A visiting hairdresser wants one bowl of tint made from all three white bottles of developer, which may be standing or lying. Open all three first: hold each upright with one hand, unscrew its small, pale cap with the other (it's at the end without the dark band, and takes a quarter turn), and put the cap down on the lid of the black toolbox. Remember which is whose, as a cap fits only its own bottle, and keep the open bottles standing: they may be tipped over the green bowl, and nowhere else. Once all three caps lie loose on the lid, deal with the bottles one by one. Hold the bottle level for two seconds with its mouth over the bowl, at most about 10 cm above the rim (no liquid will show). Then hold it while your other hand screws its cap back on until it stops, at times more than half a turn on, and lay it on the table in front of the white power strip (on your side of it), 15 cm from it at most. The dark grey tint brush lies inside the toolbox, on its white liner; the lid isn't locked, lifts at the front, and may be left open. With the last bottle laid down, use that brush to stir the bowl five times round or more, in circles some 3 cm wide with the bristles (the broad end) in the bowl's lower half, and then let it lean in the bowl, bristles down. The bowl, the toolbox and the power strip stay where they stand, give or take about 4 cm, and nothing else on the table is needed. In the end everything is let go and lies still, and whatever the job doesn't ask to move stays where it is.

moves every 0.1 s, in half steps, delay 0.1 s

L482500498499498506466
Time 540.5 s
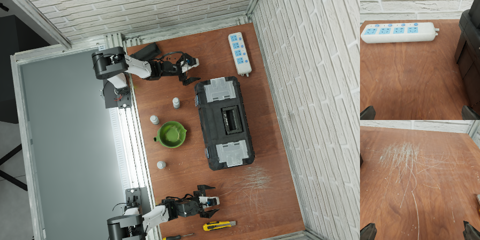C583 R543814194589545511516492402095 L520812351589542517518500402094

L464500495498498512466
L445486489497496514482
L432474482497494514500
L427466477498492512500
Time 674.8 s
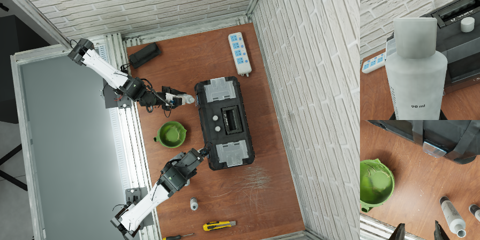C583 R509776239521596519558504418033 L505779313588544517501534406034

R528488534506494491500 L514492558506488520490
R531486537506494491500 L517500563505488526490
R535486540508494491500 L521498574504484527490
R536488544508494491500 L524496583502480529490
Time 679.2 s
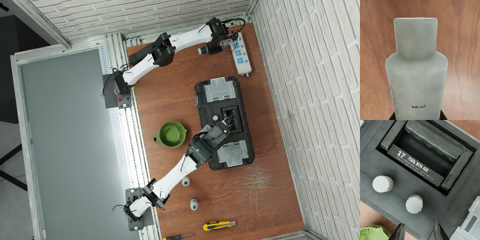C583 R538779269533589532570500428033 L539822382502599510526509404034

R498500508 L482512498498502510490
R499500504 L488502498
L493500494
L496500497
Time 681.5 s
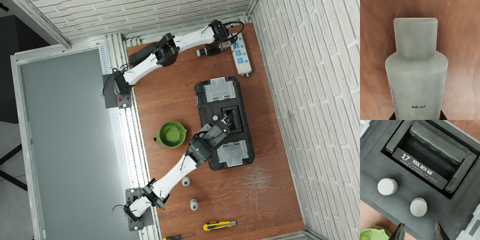C583 R538779271533588533570501429033 L538830382496600508525509404034

L516512503
L516516503
L516520501
L516522501
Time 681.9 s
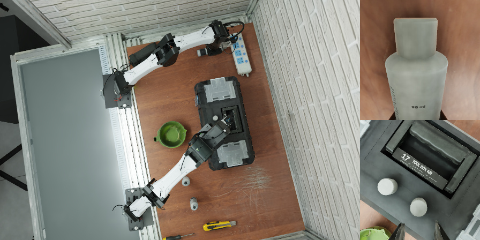C583 R538779271533588533570501429033 L538830383496600508525509404034

L516522501
L500500500500500500490
L500500500
hold
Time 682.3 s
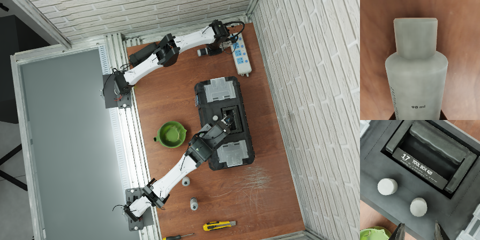C583 R538779271533588533570501429033 L539830383496600509525509404034

hold
L502500500500500500514
L502500500500500500513
L502500500500500500512
L498506498
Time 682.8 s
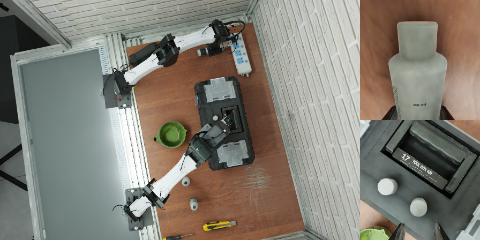C583 R538779271533588533570501429033 L540829383498600509526509404046

L495508497
L495508497
L495492495500500500500
L493476494500500498500
L499438487502500490500
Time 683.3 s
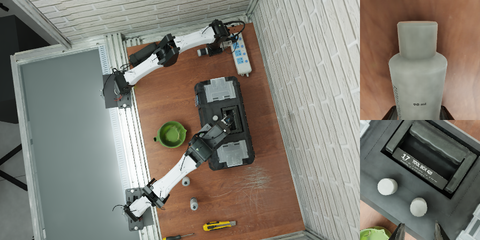C583 R538779271533588533570501429033 L538831383495600508525509404046

L510394482502500480500
L513356460502502470500
L515330440502504462500
L513360448501504467500
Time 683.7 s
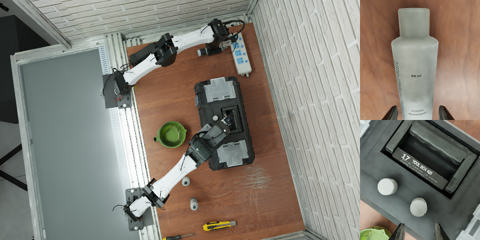C583 R538779271533588533570501429033 L537819379500600509525509403046

L511368439500504463500
L500384431496502462500
L483384415494504462500
L490360404496506452500
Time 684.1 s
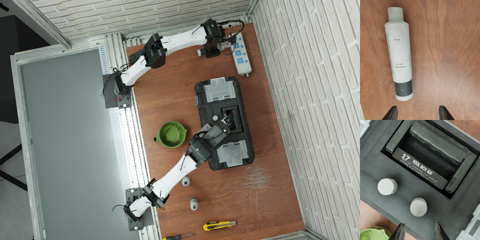C583 R538779271533588533570501429033 L534805369510599507522505403046

L493352398495506444500
L491358398496504442500
L490376394496504442500
L492388390496504440500
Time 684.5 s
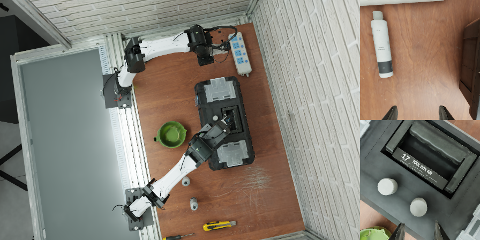C583 R538779271533588533570501429033 L528787353530595506518500402046

L497408395495504444500
L501420406497502446500
L505430415497500448500
L513444448496498458500
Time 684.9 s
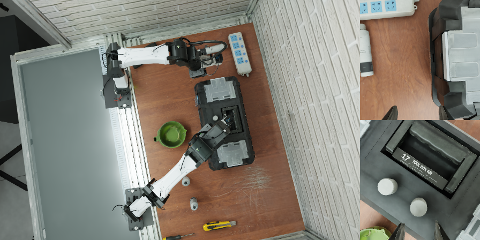C583 R538779271533588533570501429033 L524779336547588503512496401046

L511452447498498459500
L508454440498498459500
L498460424499500457500
L504452440496500460500
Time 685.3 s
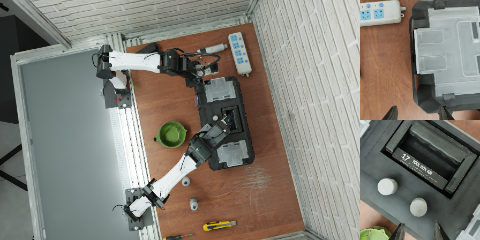C583 R538779271533588533570501429033 L522779325555583502509496400046

L508452444494498458500
L506458440495496456500
L497470428495498456500
L503462439494500460500
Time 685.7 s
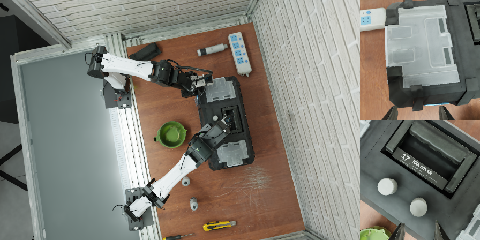C583 R538779271533588533570501429033 L519781314564577500505496400046

L507456446493498458500
L506458440491496455500
L497468426491500455500
L500462441490500461500
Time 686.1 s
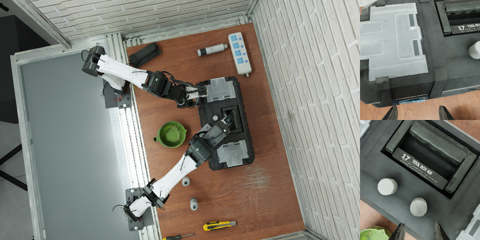C583 R538779271533588533570501429033 L516783303571570498500497400046

L505456446488496459500
L504456440487496456500
L495464425485500454500
L498460442483500462500
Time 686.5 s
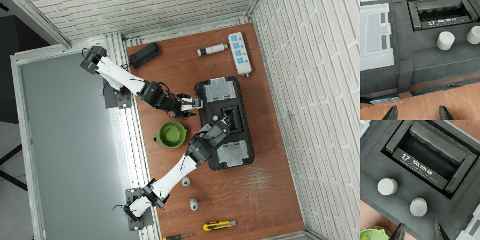C583 R538779271533588533570501429033 L513786292578563495495498400046

L501456447482498459500
L501452439482496457500
L493464427482500457500
L489472418482502459500
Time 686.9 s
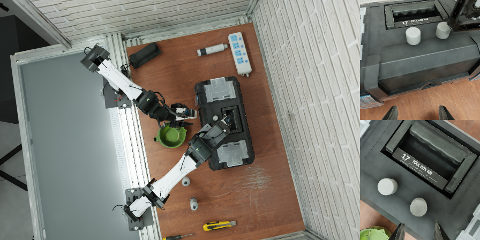C583 R538779271533588533570501429033 L510787281584553490491497400046

L492480423482500461500
L494476433481498463500
L492476433481498463500
L488474430479500463500
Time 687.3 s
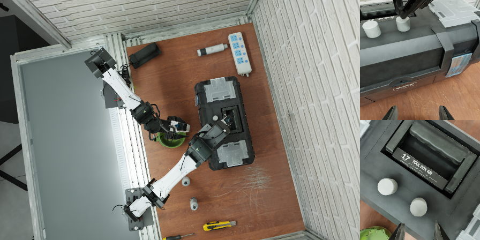C583 R538779271533588533570501429033 L507791269589543486486498401046

L489474436480500467500
L483478435482502468500
L481476435482502468500
L482478441484502470500
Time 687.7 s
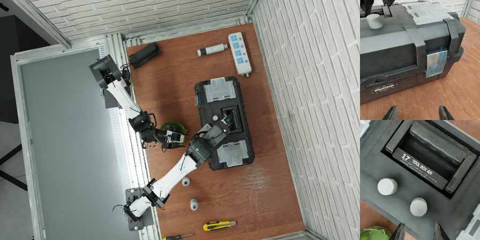C583 R538779271533588533570501429033 L503795258593533482482499402046

L481480437484502470500
L479476434482502470500
L481472443481502474500
L481470437481502474500
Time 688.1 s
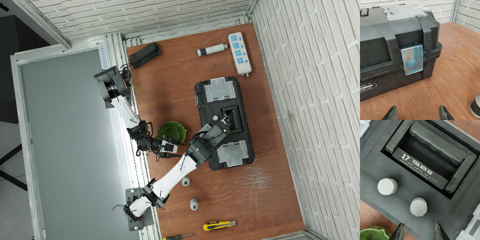C583 R538779270533588533570501429033 L499800247594526478477502403046

L482462431479502471500
L482462429479504473500
L477468426479506473500
L476468428479504475500
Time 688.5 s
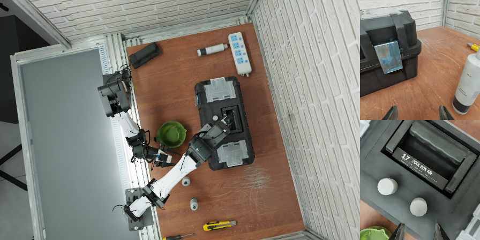C583 R538779270533588533570501429033 L495804237595518474473505404046

L476468428479504475500
L476474430478506477500
L478476438480504477500
L485472454479504481500
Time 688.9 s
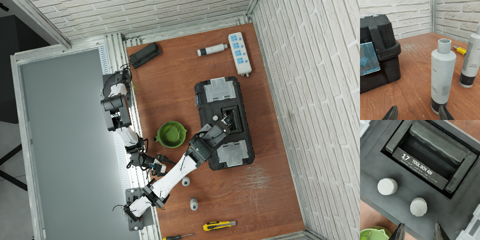C583 R538779270533588533570501429033 L492807226595509470470506405046

L495474464481502486500
L504474472482502488500
L510476473482502490500
L512482480485502493500
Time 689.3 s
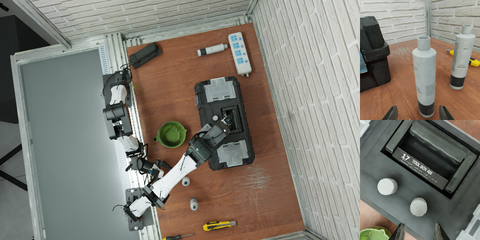C583 R538779270533588533570501429033 L492809220595504469469506405046

L515482487485502495500
L517478489485502495500
L519478490485502495500
L520480490487502495500
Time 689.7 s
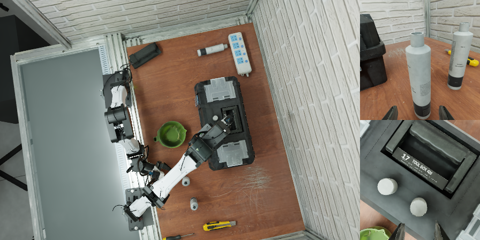C583 R538779270533588533570501429033 L493811219595504469469505405046

L520480490487502495500
L519480490487504495500
L512476490487504495500
L509474494487504495500
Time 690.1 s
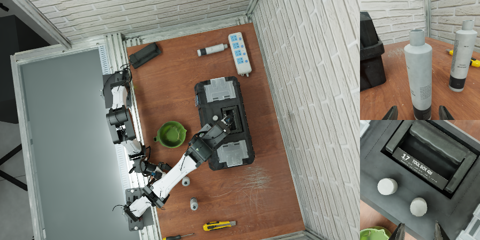C583 R538779270533588533570501429033 L495812218595504470469506405046

L506472493487502495500
L505472495487502495500
L505472495487502495500
L505472495487502495500
